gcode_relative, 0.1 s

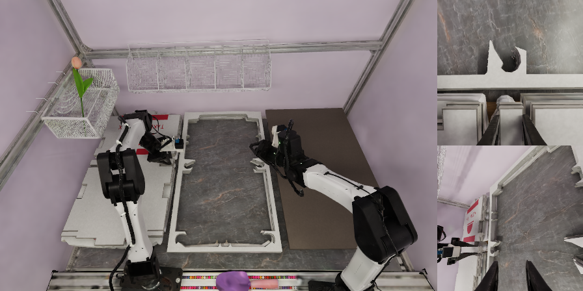R 441 -24 164, 62 63 -47, 5 -63 -77, 31. L 419 325 85, 3 -38 -92, -100 -8 0, 27. Camera -93 46 876, 60 8 -79, 9 -100 -3

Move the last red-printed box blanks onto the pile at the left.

T1 G91 G1 X0.0 Y0.0 Z0.0 A0.0 B0.0 C0.0 S29.6
T2 G91 G1 X0.0 Y0.0 Z0.0 A0.0 B0.0 C0.0 S0.0
